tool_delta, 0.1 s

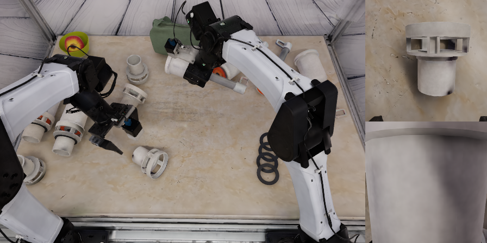R 38 572 481, -19 91 36, 41 -26 88, 71. L -160 592 261, 44 86 -26, -50 0 -86, 78. Camera 695, -1 88 47, 100 1 0

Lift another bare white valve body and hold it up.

R500500500500500500483 L500500500500500500501
